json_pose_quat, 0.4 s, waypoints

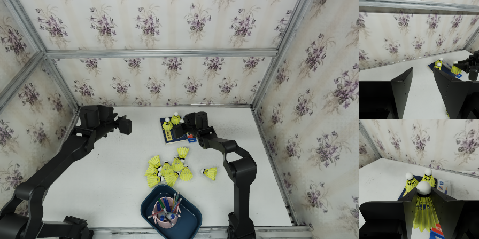R 516 -98 108, 74 52 -43, 52 -84 -14, 20. L 429 181 267, 86 -32 -40, -33 -94 4, 41. Camera -113 -68 889, 64 -2 -77, -1 -100 1
{"right": {"position": [0.516, -0.098, 0.108], "rotation": [0.200, -0.823, -0.194, -0.496], "gripper": 0.020}, "left": {"position": [0.429, 0.181, 0.267], "rotation": [0.106, 0.827, -0.130, 0.537], "gripper": 0.041}}

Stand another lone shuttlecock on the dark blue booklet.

{"right": {"position": [0.531, -0.088, 0.096], "rotation": [0.217, -0.738, -0.207, -0.604], "gripper": 0.010}, "left": {"rotation": [0.106, 0.826, -0.131, 0.538], "gripper": 0.042}}
